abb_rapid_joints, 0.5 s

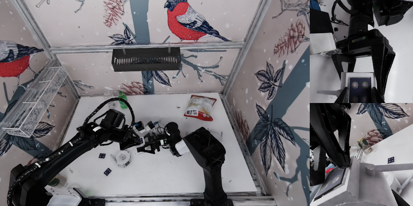R joints 31 116 45 68 -74 32, 256 34 145, -26 97 -1, 78 20 -59, 78. L joints -33 81 68 -43 26 33, 255 45 203, 17 -64 -75, -97 -26 0, 32. Camera -97 -62 895, 65 2 -76, 0 -100 -3
T_ROB_R: MoveAbsJ [31.3,116.2,44.7,68.2,-73.9,32.5], vmax, fine, tool0;
T_ROB_R: g_MoveTo 77.7;
T_ROB_L: MoveAbsJ [-33.5,81.1,68.0,-42.6,26.5,32.8], vmax, fine, tool0;
T_ROB_L: g_MoveTo 32.1;

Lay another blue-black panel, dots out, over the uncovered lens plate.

T_ROB_R: g_MoveTo 65.8;
T_ROB_L: MoveAbsJ [-35.3,84.5,76.6,-52.0,22.1,30.9], vmax, fine, tool0;
T_ROB_L: g_MoveTo 32.3;
